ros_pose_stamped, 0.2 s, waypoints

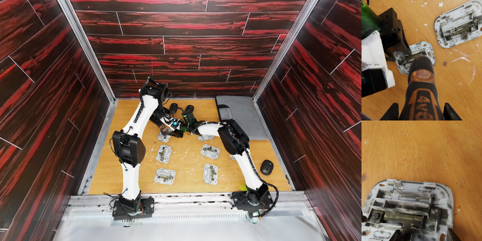R 432 107 23, 21 80 -57, 97 -25 0, 46. L 375 148 192, 5 -8 -100, -75 66 -9, 42. Camera -109 90 862, 60 -5 -80, -7 -100 1
right_pose: {position: {x: 0.4319, y: 0.1075, z: 0.0234}, orientation: {x: -0.701, y: -0.540, z: -0.369, w: 0.286}}
right_gripper: {position: 0.0462}
left_pose: {position: {x: 0.3746, y: 0.1484, z: 0.1923}, orientation: {x: -0.412, y: 0.910, z: -0.047, w: 0.008}}
left_gripper: {position: 0.0424}

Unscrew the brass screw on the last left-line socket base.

right_pose: {position: {x: 0.4284, y: 0.1073, z: 0.0198}, orientation: {x: -0.703, y: -0.541, z: -0.361, w: 0.288}}
right_gripper: {position: 0.0465}
left_pose: {position: {x: 0.3773, y: 0.1497, z: 0.1840}, orientation: {x: -0.411, y: 0.911, z: -0.034, w: 0.016}}
left_gripper: {position: 0.0000}
